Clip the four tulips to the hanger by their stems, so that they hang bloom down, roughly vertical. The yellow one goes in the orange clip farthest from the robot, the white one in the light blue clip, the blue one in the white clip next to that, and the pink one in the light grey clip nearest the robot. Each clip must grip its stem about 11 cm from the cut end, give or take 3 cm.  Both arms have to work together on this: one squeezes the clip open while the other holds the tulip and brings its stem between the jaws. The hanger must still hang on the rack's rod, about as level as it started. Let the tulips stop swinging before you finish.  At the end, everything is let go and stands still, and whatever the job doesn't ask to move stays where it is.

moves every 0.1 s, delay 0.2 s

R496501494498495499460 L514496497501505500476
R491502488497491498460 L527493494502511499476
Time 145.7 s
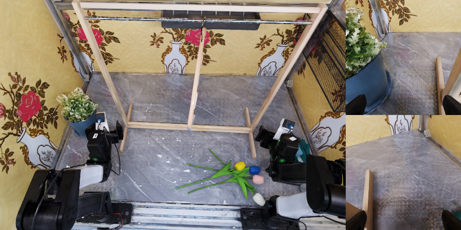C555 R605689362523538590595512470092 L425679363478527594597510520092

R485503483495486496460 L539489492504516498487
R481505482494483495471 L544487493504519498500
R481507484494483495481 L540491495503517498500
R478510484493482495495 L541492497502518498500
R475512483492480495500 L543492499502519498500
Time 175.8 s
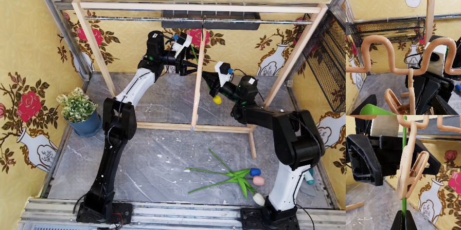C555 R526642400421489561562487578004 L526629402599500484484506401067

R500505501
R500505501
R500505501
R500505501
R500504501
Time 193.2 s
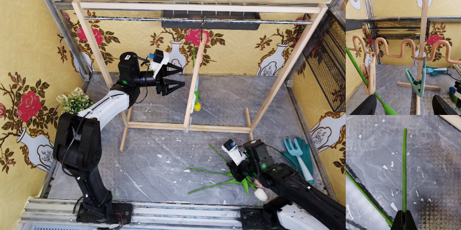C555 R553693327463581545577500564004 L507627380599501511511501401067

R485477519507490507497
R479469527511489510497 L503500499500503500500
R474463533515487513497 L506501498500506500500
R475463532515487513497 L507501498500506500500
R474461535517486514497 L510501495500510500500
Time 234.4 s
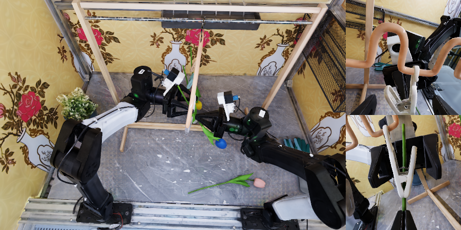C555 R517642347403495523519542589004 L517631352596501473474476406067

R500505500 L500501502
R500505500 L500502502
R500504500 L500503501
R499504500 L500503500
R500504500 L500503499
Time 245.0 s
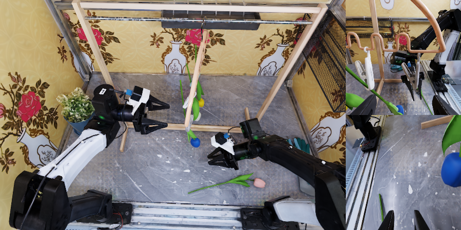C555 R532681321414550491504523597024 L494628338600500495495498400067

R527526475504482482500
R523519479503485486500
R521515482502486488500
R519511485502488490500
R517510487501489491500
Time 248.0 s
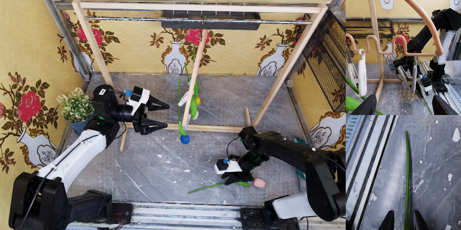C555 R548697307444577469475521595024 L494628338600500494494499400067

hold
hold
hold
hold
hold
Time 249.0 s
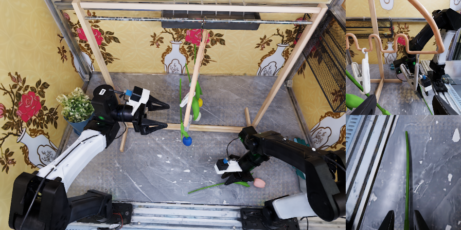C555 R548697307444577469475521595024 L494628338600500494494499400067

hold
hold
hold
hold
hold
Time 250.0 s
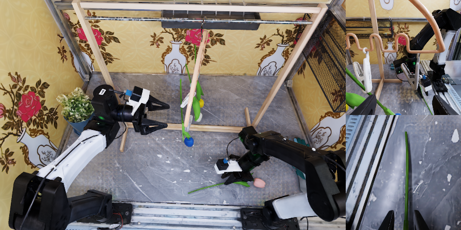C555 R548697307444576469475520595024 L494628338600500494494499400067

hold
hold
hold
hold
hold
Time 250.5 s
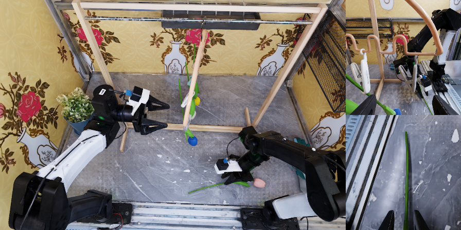C555 R548697307444576469475520595024 L494628338600500494494499400067

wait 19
R498506497505501501500
R496512495511501503500
R494515494514502504500
R492513499516502504500
R491511506515502504500
R493507508511502503500
R494506508507501502500
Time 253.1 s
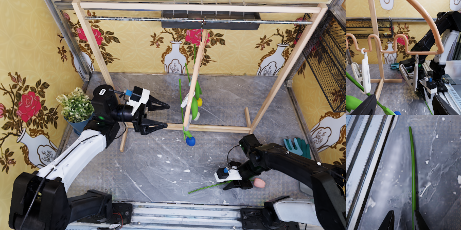C555 R547702304441578479476508597024 L494628338600500494494499400067

R494506507505501501500
R494508503504500500500
R496509501
R497508501
R498508502
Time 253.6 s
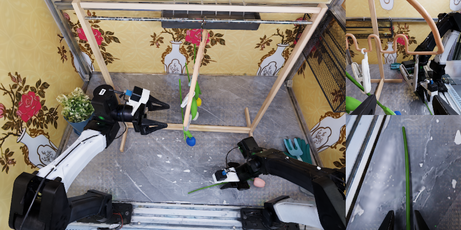C555 R545704305439578484477502597024 L494628338600500494494499400067

R498506501
R499505501
R500504501
R500503501
R501503500
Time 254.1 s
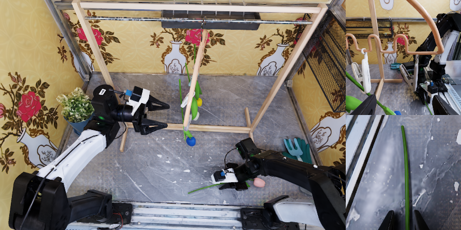C555 R544705305439578484477502597024 L494628338600500494494499400067

R501503500
R501503500
R501502500
hold
hold
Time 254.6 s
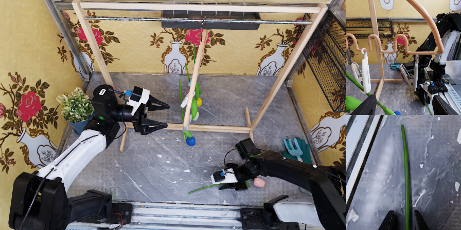C555 R544706305439578485477501597024 L494628338600500494494499400067

hold
hold
hold
hold
hold
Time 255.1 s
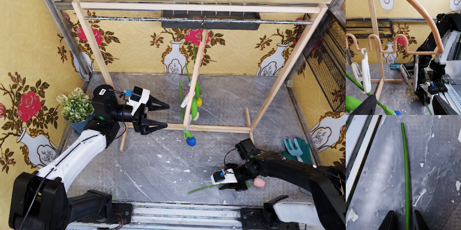C555 R544706305440578485477501597024 L494628338600500494494499400067

hold
hold
hold
hold
hold
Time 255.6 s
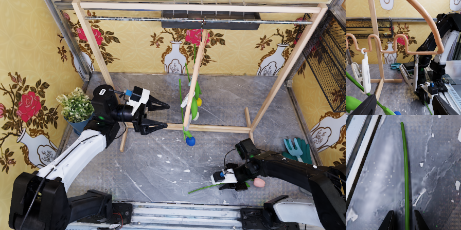C555 R544706305440579485477501597024 L494628338600500494494499400067

hold
hold
hold
hold
hold
hold
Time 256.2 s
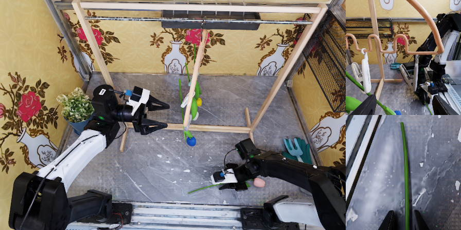C555 R544706305440579485477501597024 L494628338600500494494499400067

R500500500499500500476
R500500500499500500476
R500500500499500500492
hold
hold
hold
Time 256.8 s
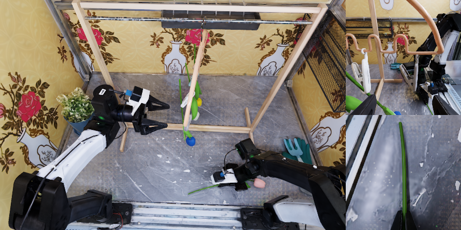C555 R544706305440579485477501597004 L494628338600500494494499400067

hold
hold
hold
hold
hold
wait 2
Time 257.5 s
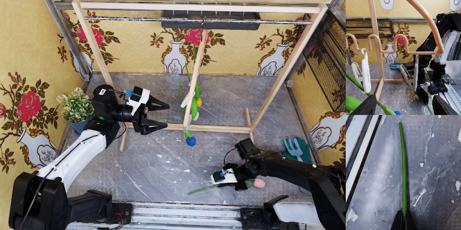C555 R544706305440579485477502597004 L494628338600500494494499400067

hold
R500489500501500499497
R500477500501500498497
R494465505504503499497
R488460509505506500497
R482468511503511506497 L506500500500503500500
R479476514501514512497 L512500499500507500500
R475480518501516518497 L520499499500511500500
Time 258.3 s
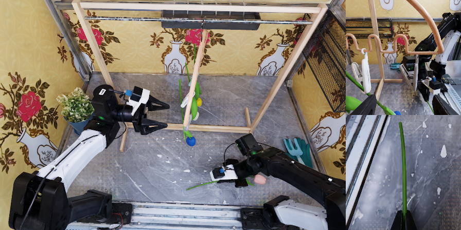C555 R541696307438578489478496598004 L494628337600500494494499400067

R470478521502515523497 L524495500501514500500
R468473522503515527497 L525491497502515499500
R467468525505514529497 L524491495503515499500
R468463526506514530497 L522493492502514499500
R469458527507513531497 L522493491502513499500
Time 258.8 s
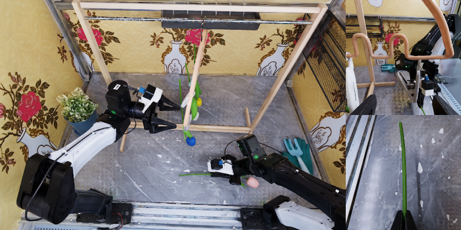C555 R533691313423564503500495600004 L504629337598501479479496402067

R471454527507514531497 L518493492502511499500
R473451526508514532497 L516494493502509499500
R475450525508514532497 L509494496502506499500
R478448526509515532497 L504494498502503499500
R481445526510516531497 L501494500
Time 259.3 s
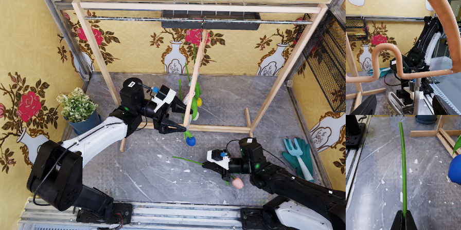C555 R525684319411541517517496598004 L511629334594500467467497406067

R484441525512517531497 L500494501
R487441523512516530497 L500495501
R491443520512516529497 L500495501
R490442518511514528497 L500496501
R490440515511511526497 L500498501
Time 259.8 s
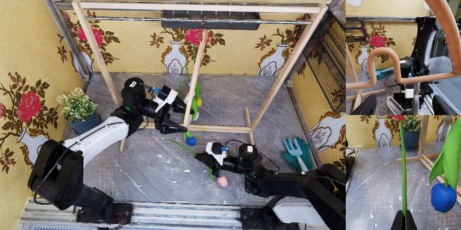C555 R517675326407515533533500594004 L512628333594500466466498406067

R494447512510509521497
R494447512510507519497
R493452510508506517497
R493458508507505514497
R494463507506504513497
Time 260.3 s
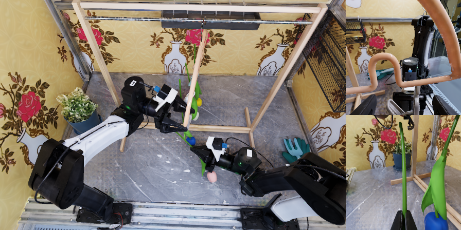C555 R514666329408500539539501592004 L512628334594500465465499406067

R496467507506504512497
R496468506506504511497
R498468505506504511497
R499468505506503511497 L500501500499500501484
R501468505507503511497 L500502500499500501484
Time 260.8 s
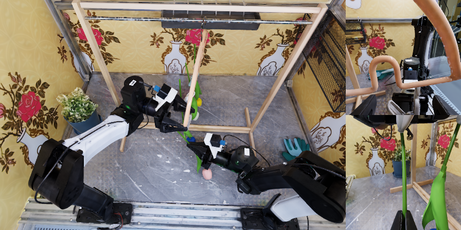C555 R510662330408496540540502592004 L512627334594500465465500406067

R501468504508503510497 L500502500499500501491
R502469503508503510497 L500502500
R502468503508503510497
R502468503508503510497
R502469502508502510497 L499503498499500500486
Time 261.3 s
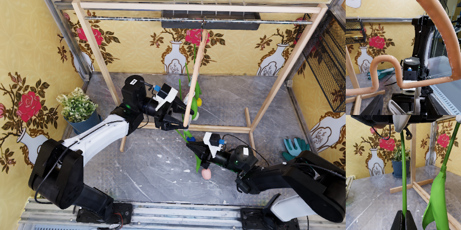C555 R510662331409496541540503591004 L512627334594500465465499406051

R502470502508502510497 L498506496499500500486
R502471500508501509497 L497508494499500500482
R501472498508500509497 L497511492497500501488
R501473497508500508497 L498512494495500502480
R502476497508499508497 L499514497493500503486
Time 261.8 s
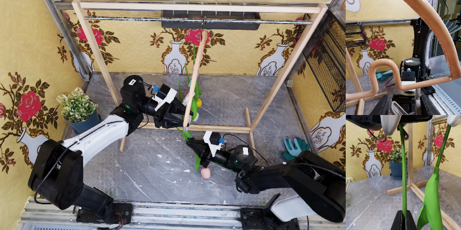C555 R510661332410495543543504590004 L511626333593500464464506407029

R502476496508499507497 L500514499492500503492
R501477495508498507497 L500514499492500503500
R501478495508498507497 L500515500492499503500
R501478496508499507497 L500516500492499503500
R501478496508499507497 L500515500492499504500
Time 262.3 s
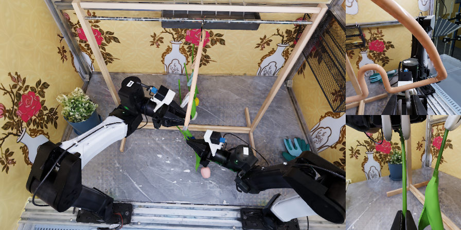C555 R510660332410494544544504590004 L511625332593499464464507407018

R501478497508499507497 L500514500492500504500
R502478497508499507497 L500514500492500504500
R501478497507499507497 L501514501491500504500
R501478497507499507497 L501514501491500504500
R501478497507499507497 L501514501491500504500
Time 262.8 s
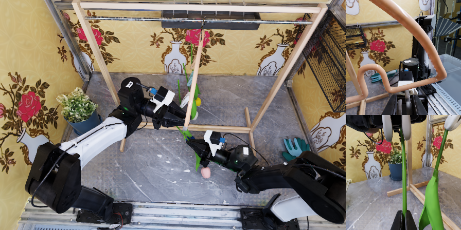C555 R510660332410494544544504590004 L511626332594499465465507407018

R502479497507499507497 L501514501492500503500
R501479497507499507497 L501514501492500503500
R501479497507500507497 L501514501492500503500
R501479497507500507497 L501514501492500504500
R501479498507500507497 L501515501492500504500
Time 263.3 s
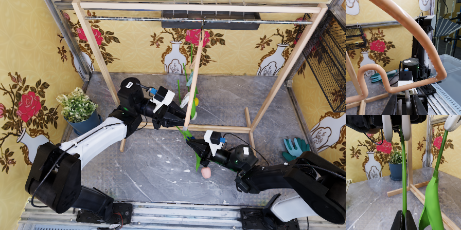C555 R510660332410494543543504590004 L511625332594499465465507407018

R501480498507500507497 L501515501492500504500
R501480498507500507497 L501514501492500504500
R501480498507500507497 L501514501492500504500
R501480498507500507497 L501514501491501503500
R502480498507500507497 L501514501491501503500
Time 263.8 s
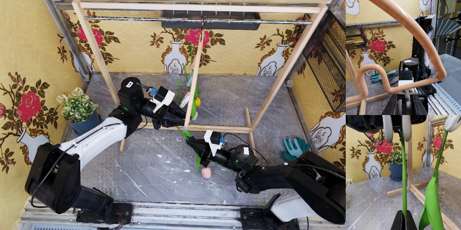C555 R510660332410494543543504590004 L511626332594500465465507407018

R502480498507500507497 L501514501492500503500
R502480498507500507497 L501515501492500504500
R502480498507500507497 L501515501492500504500
R502480498507500507497 L501514501492500504500
R502480498507500507497 L501514501492501504500
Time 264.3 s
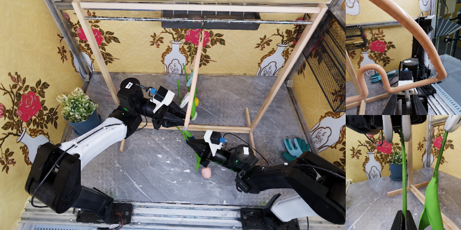C555 R510660332410494543543504590004 L511625332594499465465507406018

R502480498507500507497 L501514501492501504500
R502480498507500507497 L501514500492501504500
R502480497507500507497 L501514500492501503500
R502480497507500507497 L500513500491501503500
R502480497507500507497 L500513500492501503500
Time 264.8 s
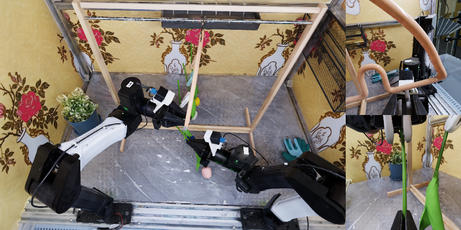C555 R510660332410494544543504590004 L511626332594500465466507406018

R502480498507500507497 L501514501492501504500
R502480498507500507497 L501514501492501504500
R502480498507500507497 L501514501492501504500
R502480498507500507497 L501514500492501504500
R502480497507500507497 L501514500492501504500
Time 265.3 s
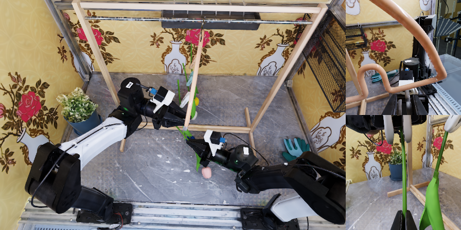C555 R510660332410494544543504590004 L511626332594499465466507406018

R502480497507499507497 L500514500491501504500
R502480497507499507497 L500513500491501503500
R502480497507499507497 L500513500492501503500
R502480497507499507497 L500513500492501503500
R502480498507500507497 L501514500492501504500
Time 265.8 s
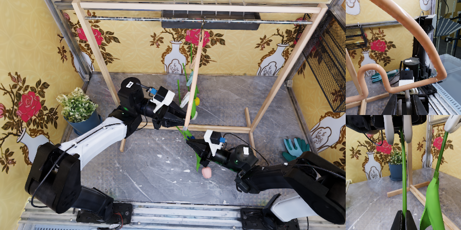C555 R510660332410494544543504590004 L511626332594499465466507406018

R502480498507500507497 L501514501492501504500
R502480498507500507497 L501514501492501504500
R502480497507500507497 L501514500492501504500
R502480497507500507497 L500513500492501503500
R502480497507500507497 L500513500492501503500
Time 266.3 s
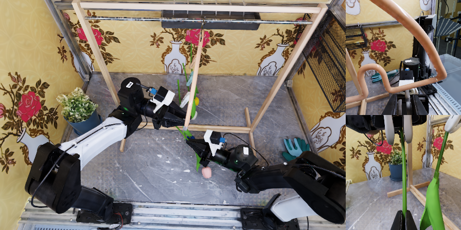C555 R510660332410493544543504590004 L511626332594499466466507406018

R502480497507500507497 L500513500492501503500
R503480497507500507497 L501513500492501504500
R503480498507500507497 L501514500492501504500
R503480498507500507497 L501514500492501504500
R502480497507500507497 L500513500492501504500
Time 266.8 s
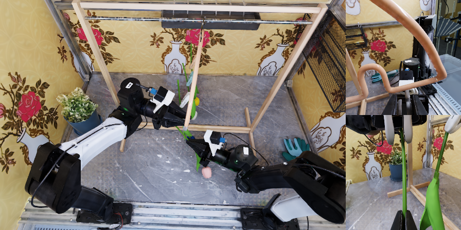C555 R510660332410493543543504590004 L511626332594499466466507406018

R502480497507500507497 L500513500492501503500
R502480497507500507497 L500513499491501503500
R502480497507500507497 L500513499491501503500
R502480497507500507497 L500513500492501504500
R503480498507500507497 L501513500492502504500
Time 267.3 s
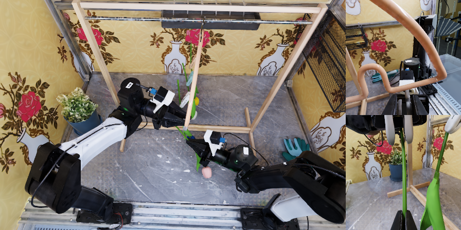C555 R510660332410493543543504590004 L511626332594499466466507406018

R503480498507500507497 L501513500492502504500
R502480497507500507497 L500513500492502504500
R502480497507500507497 L500513500492501504500
R502479497507500507497 L500513499492502504500
R503479497507499507497 L500513499492502503500
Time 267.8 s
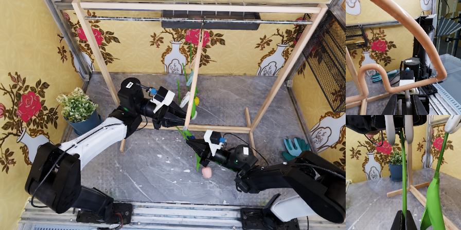C555 R510660332410493544543504590004 L511626332594499466466507406018

R502480497507499507497 L500513499491502503500
R502480497507499507497 L500513499491501503500
R502480497507500507497 L500513499492501504500
R503480497507500507497 L501513500492502504500
R503480497507500507497 L500513500492502504500
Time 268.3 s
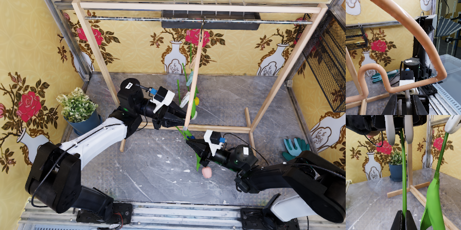C555 R510660332410493543543504590004 L511626332594499466466507406018

R502480497507500507497 L500513499492502504500
R502480497507499507497 L500513499492502504500
R502480497507499507497 L500513499492502504500
R502479497507499507497 L500513499491502503500
R502479497507499507497 L500512499491502503500
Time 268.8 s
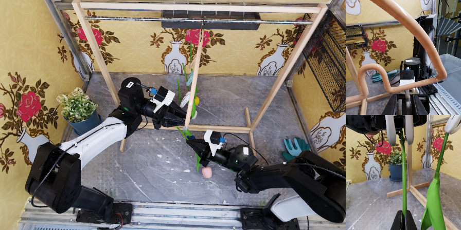C555 R510660332410493544544504590004 L511626332594500466466508406018

R502480497506500506497 L500512499492501503500
R502480497506500506497 L500513499492501504500
R502480497506500506497 L500513500492501504500
R502480497506500506497 L500513499492501504500
R502480497506500506497 L500513499492502504500
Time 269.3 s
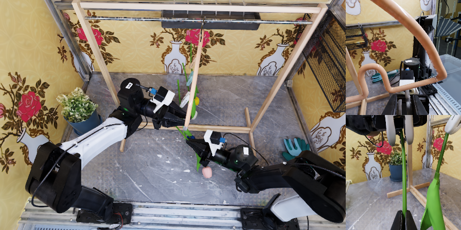C555 R510660332410493544543504590004 L511626332594499466466507406018

R502481497506500506497 L500513499492501504500
R502481497506500506497 L500513499492502504500
R502482497506500506497 L500513499492502503500
R502482498506500506497 L500513499491502503500
R502482498506500506497 L500513499492501503500
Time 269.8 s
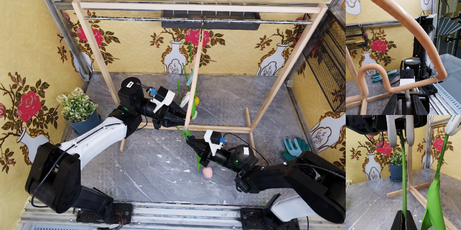C555 R510659332410493543543504590004 L511626332594500466466507406018

R502483498506500506497 L501513500492501504500
R502483498506500506497 L501513500492501504500
R502483498506500506497 L501513500492501504500
R502483498506500506497 L501513499492501503500
R502483498506500506497 L501513499492501503500
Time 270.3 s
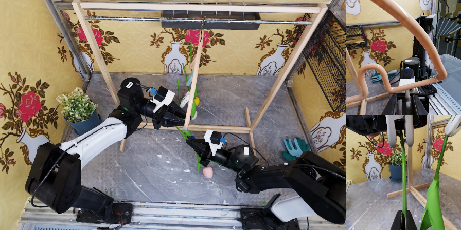C555 R510659332410493543543504590004 L511626332594499466466507406018

R502483498506500506497 L501513499492501503500
R502483498506500506497 L501513500492501504500
R502483498505500506497 L501513500492501504500
R502483498506500506497 L501513500492501504500
R502483498506500506497 L501513499492501503500
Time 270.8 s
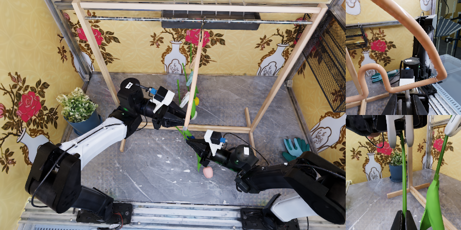C555 R510659332410492543543503590004 L511626332594499466466507406018

R502483498506500506497 L501513499492501503500
R502483498506500506497 L501513499492501503500
R502483498506500506497 L501513500492501504500
R502483498505500506497 L501513500492501504500
R502483498505500506497 L501513500492501504500
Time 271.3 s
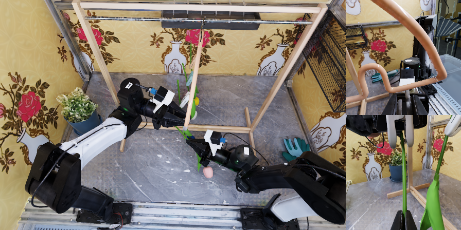C555 R510659332410492543543503590004 L511626332594499466466507406018

R502483498505500506497 L501513499492501503500
R502483498505500506497 L501513499492501503500
R502483498505500506497 L501513499492501503500
R502483498506500506497 L501513499492501504500
R502483498505500506497 L501513499492501504500
